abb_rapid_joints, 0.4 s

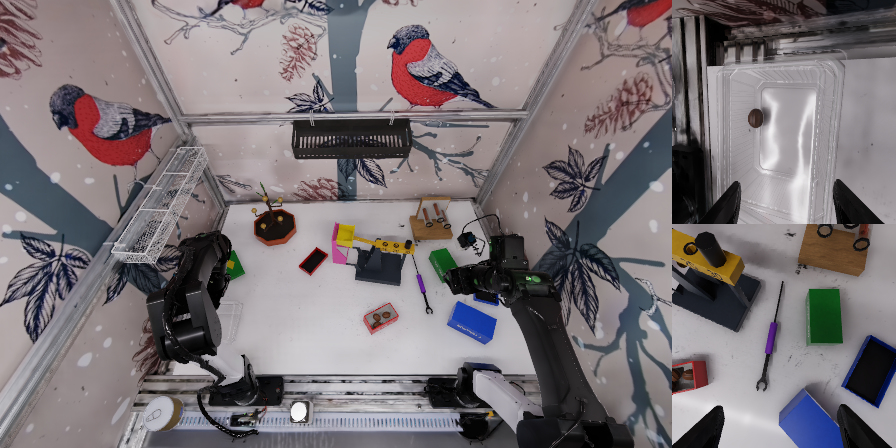R joints -5 58 60 -59 -11 -17, 255 -292 216, 55 15 -82, 27 -96 0, 76. L joints 16 94 69 -76 -21 -75, 213 431 115, -28 32 -91, 96 3 -29, 60. Camera -121 34 899, 64 2 -77, 1 -100 -2
T_ROB_R: MoveAbsJ [-4.6,57.8,59.9,-59.5,-11.0,-17.1], vmax, fine, tool0;
T_ROB_R: g_MoveTo 76.2;
T_ROB_L: MoveAbsJ [16.0,93.7,68.8,-76.4,-21.3,-74.9], vmax, fine, tool0;
T_ROB_L: g_MoveTo 60.1;

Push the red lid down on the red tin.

T_ROB_R: g_MoveTo 76.5;
T_ROB_L: MoveAbsJ [18.1,86.4,63.2,-62.7,-18.0,-72.1], vmax, fine, tool0;
T_ROB_L: g_MoveTo 59.7;
